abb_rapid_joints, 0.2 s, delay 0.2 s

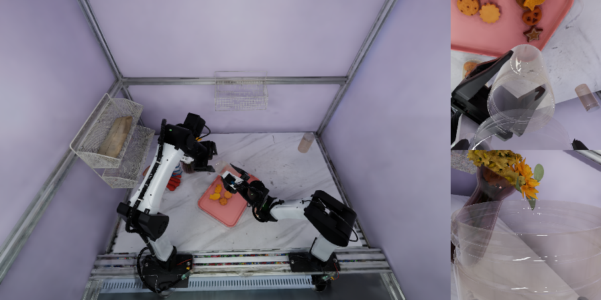R joints 51 100 42 58 13 -31, 331 50 193, 79 62 0, 53 -67 51, 63. L joints -23 100 120 -88 21 -106, 310 108 296, 19 -47 -86, 95 -13 27, 66. Camera -118 67 899, 63 -1 -78, -2 -100 0
T_ROB_R: MoveAbsJ [50.9,99.7,41.9,57.9,12.9,-30.6], vmax, fine, tool0;
T_ROB_R: g_MoveTo 62.9;
T_ROB_L: MoveAbsJ [-23.0,99.7,119.9,-87.9,20.9,-106.2], vmax, fine, tool0;
T_ROB_L: g_MoveTo 66.3;

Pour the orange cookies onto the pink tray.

T_ROB_R: g_MoveTo 51.1;
T_ROB_L: MoveAbsJ [-23.3,98.0,112.8,-82.0,22.1,-106.9], vmax, fine, tool0;
T_ROB_L: g_MoveTo 50.3;
